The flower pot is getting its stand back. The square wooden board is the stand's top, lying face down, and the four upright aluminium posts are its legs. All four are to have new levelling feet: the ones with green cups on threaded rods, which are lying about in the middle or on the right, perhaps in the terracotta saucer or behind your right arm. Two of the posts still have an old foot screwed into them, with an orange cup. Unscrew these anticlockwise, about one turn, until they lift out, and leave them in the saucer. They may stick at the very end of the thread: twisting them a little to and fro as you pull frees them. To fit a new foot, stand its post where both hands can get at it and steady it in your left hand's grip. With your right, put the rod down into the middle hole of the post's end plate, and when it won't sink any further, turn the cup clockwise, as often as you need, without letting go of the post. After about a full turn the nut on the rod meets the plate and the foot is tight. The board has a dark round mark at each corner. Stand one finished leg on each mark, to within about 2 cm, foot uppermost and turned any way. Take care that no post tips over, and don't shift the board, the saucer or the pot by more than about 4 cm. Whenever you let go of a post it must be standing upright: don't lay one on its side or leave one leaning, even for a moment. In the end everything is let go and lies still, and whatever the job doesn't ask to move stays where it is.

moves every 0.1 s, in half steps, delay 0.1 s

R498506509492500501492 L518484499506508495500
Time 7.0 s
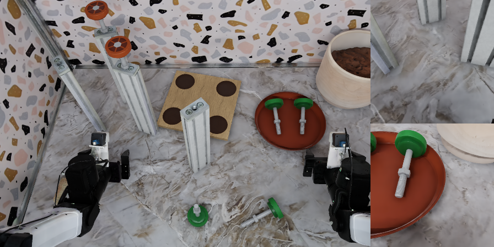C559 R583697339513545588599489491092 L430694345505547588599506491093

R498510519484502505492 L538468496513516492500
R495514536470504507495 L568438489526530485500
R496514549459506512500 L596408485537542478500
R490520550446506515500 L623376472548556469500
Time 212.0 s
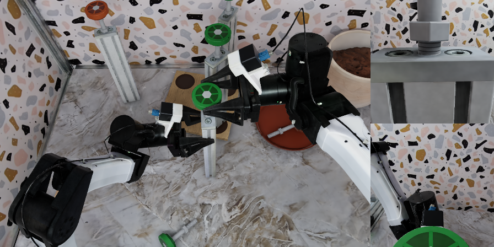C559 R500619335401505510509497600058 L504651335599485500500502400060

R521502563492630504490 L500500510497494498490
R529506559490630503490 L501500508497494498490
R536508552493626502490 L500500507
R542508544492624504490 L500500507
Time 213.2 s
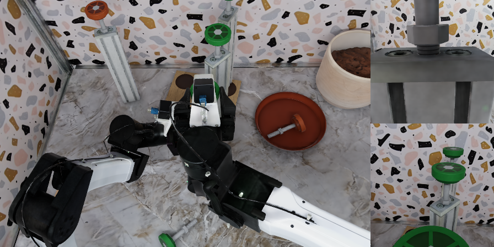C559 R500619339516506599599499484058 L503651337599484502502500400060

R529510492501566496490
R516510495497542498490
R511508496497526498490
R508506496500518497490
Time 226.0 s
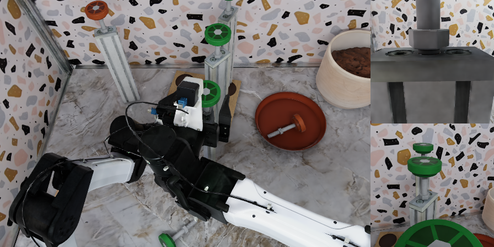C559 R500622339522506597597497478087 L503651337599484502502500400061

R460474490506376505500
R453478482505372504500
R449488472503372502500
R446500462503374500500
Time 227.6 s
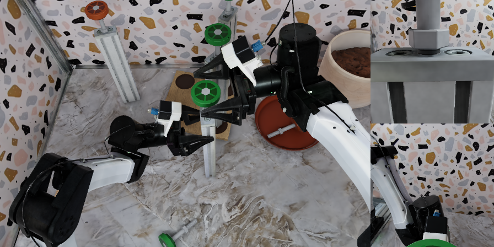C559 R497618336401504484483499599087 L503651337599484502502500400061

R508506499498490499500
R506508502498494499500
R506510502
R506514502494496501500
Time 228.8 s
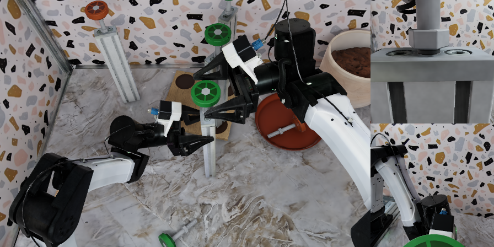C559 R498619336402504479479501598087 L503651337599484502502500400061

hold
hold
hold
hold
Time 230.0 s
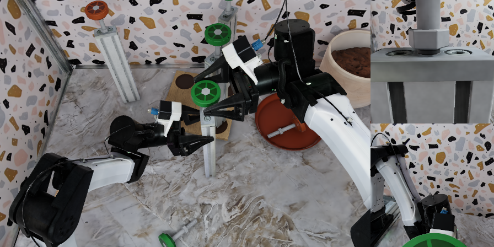C559 R498619336402504479479500598069 L503651337599484503503500400061

R500498500500500500492
R500500500500500500492
R500500500500500500492
R500500500500500500492
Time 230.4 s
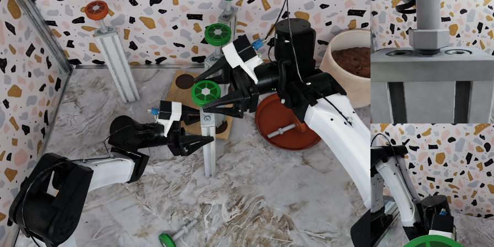C559 R498619336402503479479500598059 L504651337599484502502500400061

R498500499500500500492
R500500497500500500492
R500500497500500500495
R500500497500500500506
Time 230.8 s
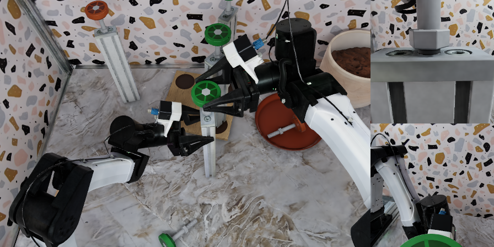C559 R498619336402503479479500598058 L504651337599484502502500400061

R497498500501506498500
R498498503501514498500
R497492510502534501500
R497486518503552502500
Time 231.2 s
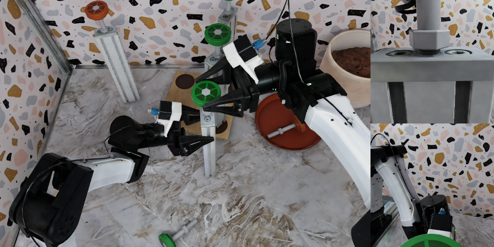C559 R498619336402504483482499598058 L504651336599484502502500400061

R505486534500586503500
R508488549498612506500 L499500504
R516494552496626505500 L499500504
R524502551495630504500 L499500504
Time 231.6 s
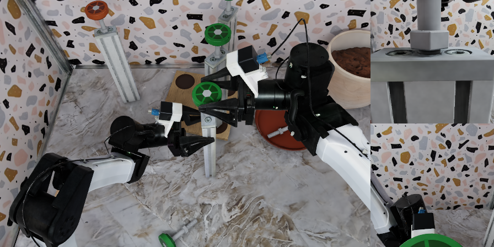C559 R499619336403504524524498597058 L504651336599484502502501400061

R530504547493626502500 L499500504
R536506542494624501500
R544508535494620501500
R548508526496618502500
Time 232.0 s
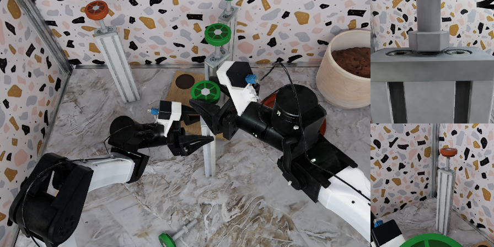C559 R499619339430505571571500570058 L503651337599484503503500400061

R553508520498618503500
R556506512498618503500
R557506507498622503500
R556506502498624503500
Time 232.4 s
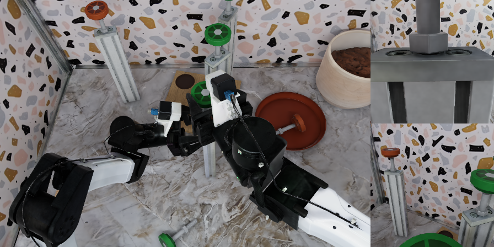C559 R500619339473505596596500527058 L503651337599484502502500400061

R552508494499620502500
R549508484500616500500
R538508486501592498500
R527510488501570498500
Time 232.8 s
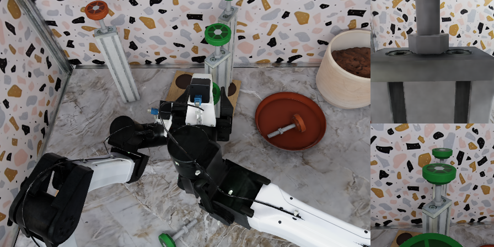C559 R501619340524504597597500476058 L503651337599484503503500400061

R518510489500544497500
R510510493498526499500
R506508495498516499500
R504506495500510500500
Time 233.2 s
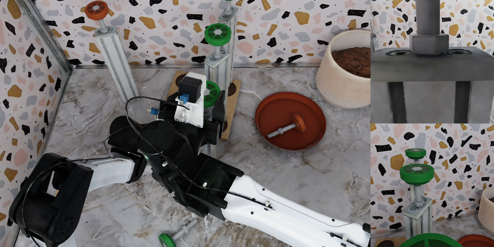C559 R501620340537504593593500463058 L503651337599484503503500400061

R504504495500508500500
R502504497501508498500
R502506497501508498500
R502504497501508498500
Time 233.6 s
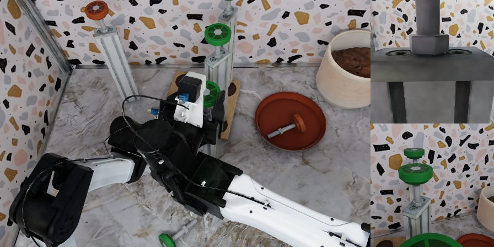C559 R501620340537504593593500463058 L503651337599484503503500400061

R504504495501506498500
R502504497500506500500
R502504497500506500500
R502504497
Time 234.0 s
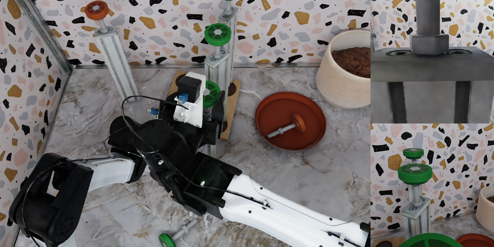C559 R501620340539504592592500461058 L503651337599484503503500400061

R502504497
R502504497
R501504498
R501504498
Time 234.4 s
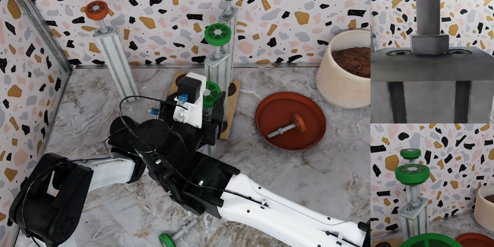C559 R502620339540504592592501460058 L504651337599484503503500400061

R500504500
R500504500
R499504502
R499504502
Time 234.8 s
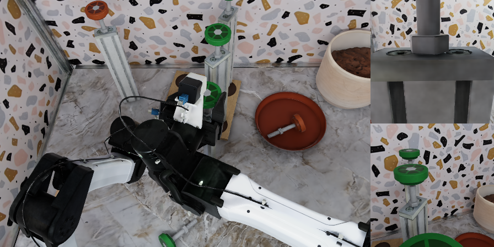C559 R502620339540504591591501460058 L504651336599484502503500400061

R497504500
R497504500500498497530
R499504502500498497530
R499502502500498497519
R500492500
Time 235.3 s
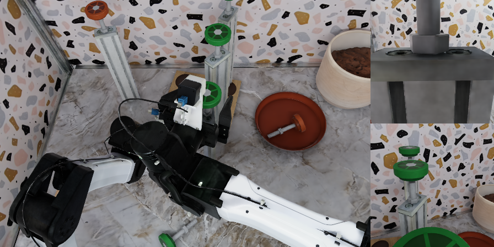C559 R502621339540504591591499460086 L504651336599484503503500400061

R500490500
R500490500
R496490502500490503500
R495490504502480504500
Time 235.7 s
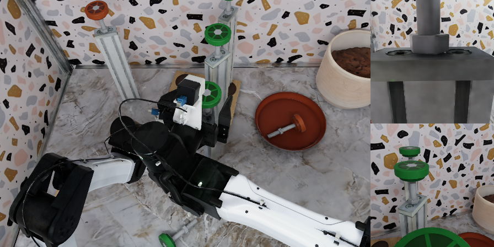C559 R501621340540504592592499460086 L504651336599484503503500400061

R486484505502456504500
R481476506503434502500
R468470499504408501500
R462466494505392504500
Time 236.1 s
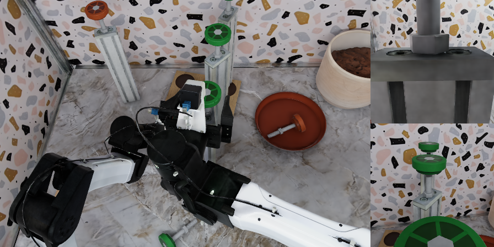C559 R499624339516506599599496484086 L504651337599484503503500400060

R472464491505404506500
R477466488504420508500
R481474488502444507500
R487484490502462504500
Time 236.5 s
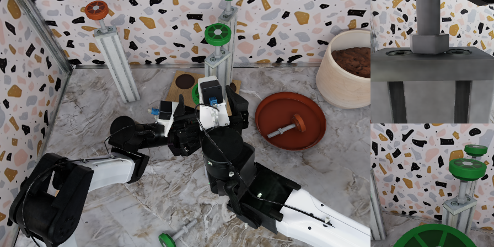C559 R499622339478507597598498522086 L504651337599484503503500400060

R495484494502478504500
R508480496502490504500
R511476496504496505500
R514474495504498505500
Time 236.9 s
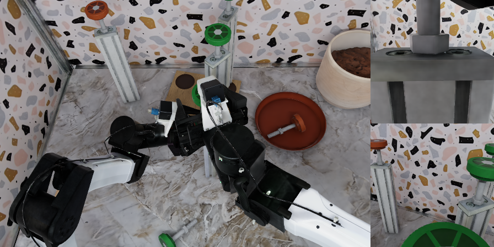C559 R498623340471508595596498529086 L504651337599484503503500400060

R512476494504498505500
R512476494504498505500
R514476495504500505500
R515476494504500505500
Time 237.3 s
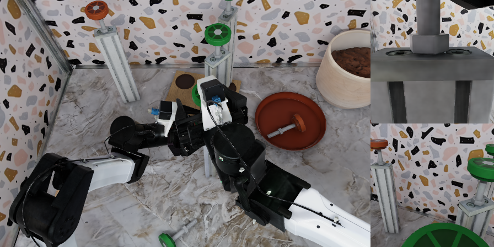C559 R498623339470507595595498530086 L504651337599484503503500400060

R514478495504500505500
R508486496
hold
R497504500
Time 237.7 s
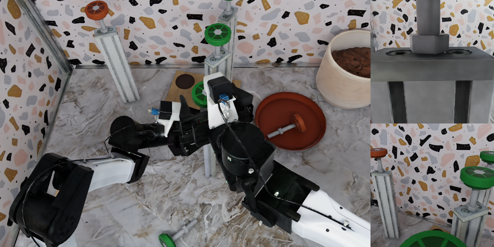C559 R500619339470505595595500530086 L504651337599484503503500400060

R496506502
R496504502
R497504500
R497504500
R499504502
R497504500
R497504500
R499504502
R499504502498500499495
R499504502500500500495
R499504502500500500492
R499504502500500500492
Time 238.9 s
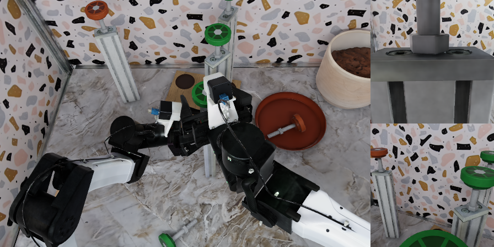C559 R500620339470505595595499530081 L504651337599484503503500400060

R499500502500500500492
R499498502500500500492
R499498502500500500492
R500496500500500500492
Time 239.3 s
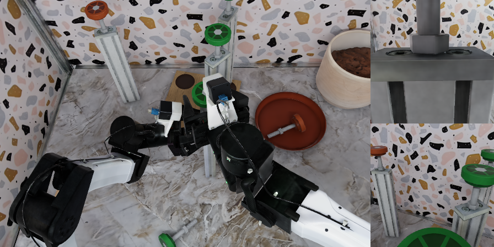C559 R500620339470506595595499530069 L504651337599484503503500400060

R500496500500500500492
R500494500500500503492
R500494500500500503492
R498496499502500501492
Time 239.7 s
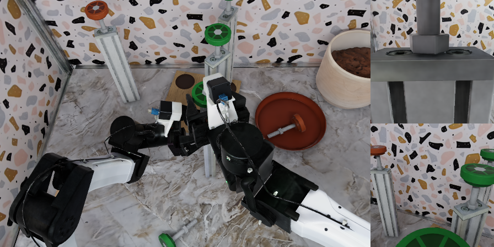C559 R500621339471506595596499529058 L504651337599484503503500400060

R498494499502500501492
R500496500502500501495
R500496500502500501495
R506496502500514503506
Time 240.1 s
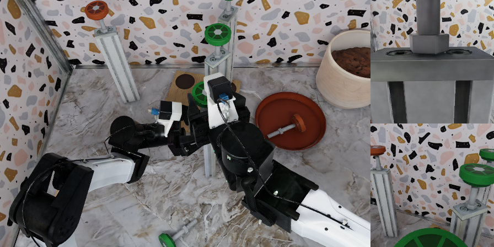C559 R500621339471506595596499529058 L504651337599484503503500400060

R510496503500530503500
R520496503500556503500
R533496502500578503500
R541498496502596501500
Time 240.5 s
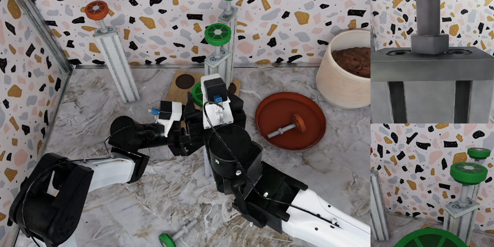C559 R500620340489505599599499511058 L504651337599484503503500400060

R546500485502610501500
R536502485503592500500
R526504485501570498500
R517504488501542498500
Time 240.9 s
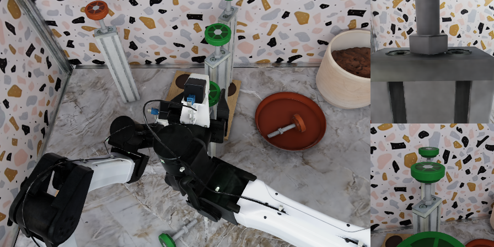C559 R501620340531504595595500469058 L504651337599484503503500400061

R507504490498524499500
R503502492498510499500
R499500494
R499500494
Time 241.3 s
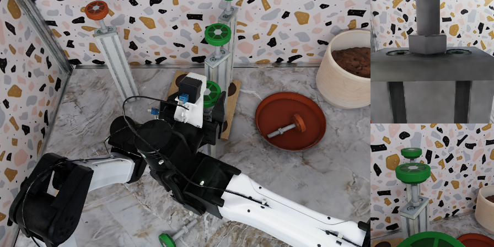C559 R502620340539504592592500461058 L504651337599484503503500400061

R499500494
R499500494
R499500494
R499500494
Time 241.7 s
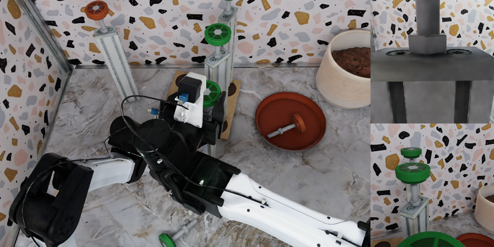C559 R502620340540504592592500460058 L504651337599484503503500400061

R499500494
R499500494
R501500496
hold
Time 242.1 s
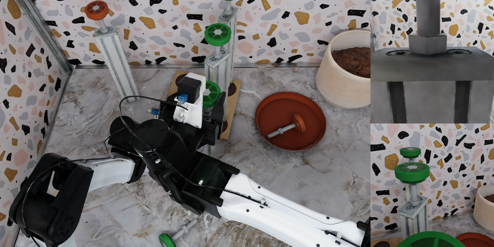C559 R502620340540504592592500460058 L504651337599484503503500400061

hold
hold
R500500500500500500530
R500500500500500500530
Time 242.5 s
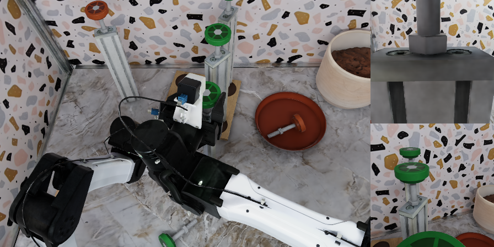C559 R501620339540504592592500460067 L504651336599484503503500400060

R502500501500500500519
R506500505
R508500506
R506500505
R498496489500490500500
R491492476500480500500
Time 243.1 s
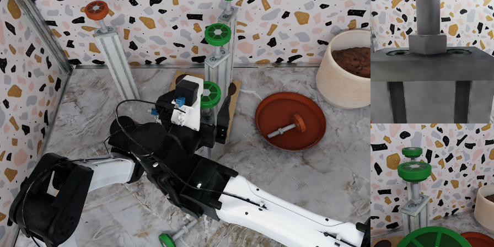C559 R501620339539504592592499461086 L504651337599484503503500400060

R483482442498462499500
R479464414502446501500
R482446374504434505500
R487440353504430505500
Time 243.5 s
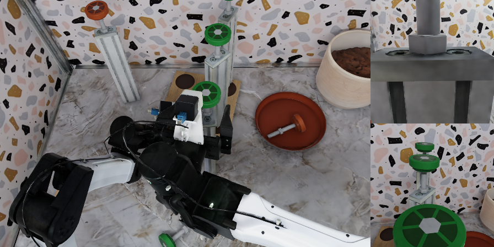C559 R499619327520505598598495480086 L504651337599484503503500400060

R500444360501434506500
R508456376498440503500
R515488426494450498500
R515516466490456493500
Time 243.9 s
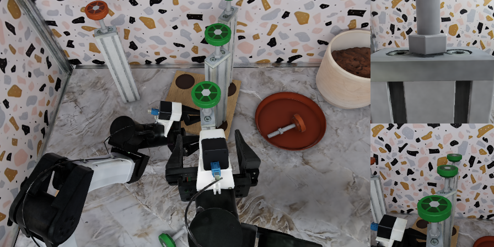C559 R502608305489503599599502511086 L504651337599484503503500400060

R516540495487466488500
R518546503487470488500
R514540501487478490500
R512530497489482494500
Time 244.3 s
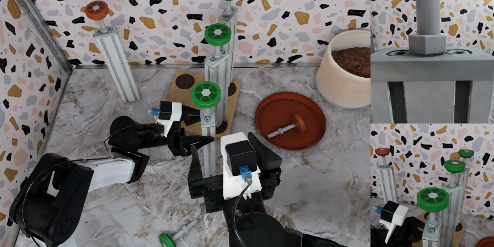C559 R507611305478509597598498522086 L504651337599484503503500400060

R506518495494488498500
R504514498497494500500
R501512498
R498510499
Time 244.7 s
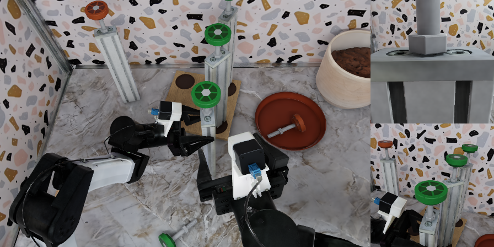C559 R509612305476511596597497525086 L504651337599484503503500400060

R498510499
R498510499
R498506499
hold
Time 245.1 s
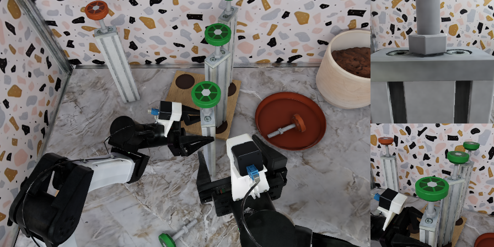C559 R508614305475512596596496526086 L504651337599484503503500400060

R501494498
R500496500
hold
hold
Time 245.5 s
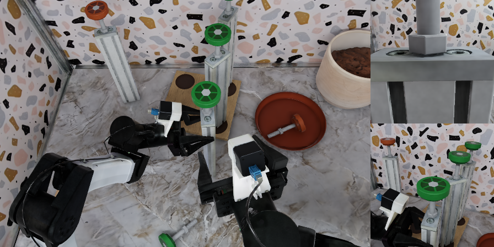C559 R508614305474512596596498527086 L504651337599484503503500400060

hold
hold
hold
hold
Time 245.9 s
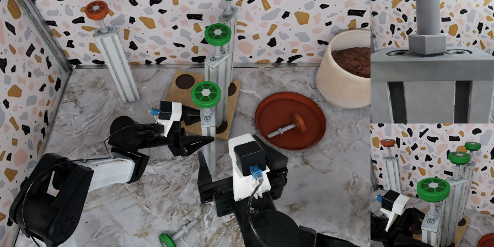C559 R508613305474511596596498527086 L504651337599484503503500400060

L504500501502500501514
L510500500502500501506
L511500498502500501505
L506476495505500496500
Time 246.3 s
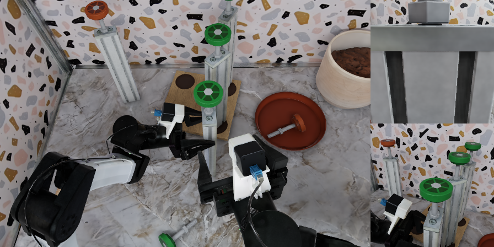C559 R508613305474511596596498527086 L505658337599489502502495400066

L501450496512498491500
L497442498513498490500
L497440498514498488500
L497438498514498488500
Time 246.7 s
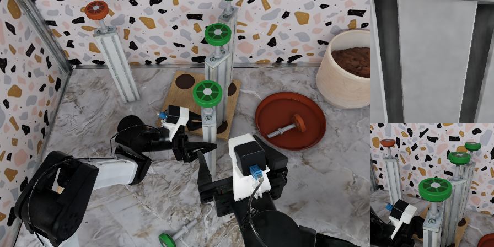C559 R508613305474511596596498527086 L505659336600491502501494400066

L497440498514498488500
L497442498514498488500
L497448498513498490500
L498462499510498493500
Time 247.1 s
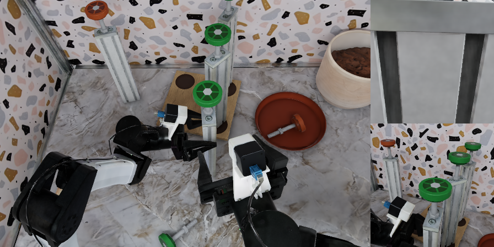C559 R508613305474511596596498527086 L505655336599487502502497400066

L500478500506500495500
L502494501
hold
L502510501
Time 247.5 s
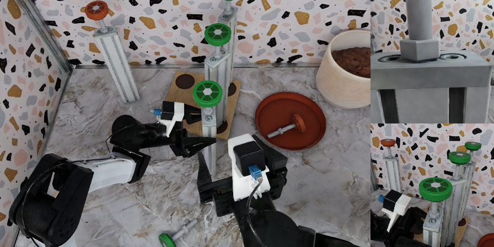C559 R508613305474511596596498527086 L505650336599484502502501400066

L502512501
L502512501
L502512501
L502512501
L502512501
L502510501
L502510501
L502510501
L500508500
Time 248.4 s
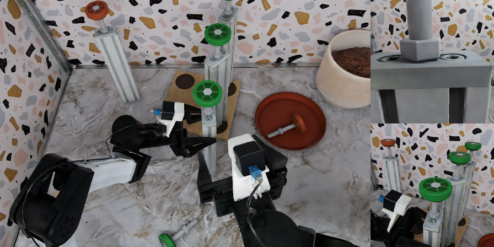C559 R508613305474511596596498527086 L505651336599484502502501400066

L500504500
hold
hold
L500502500499500502460
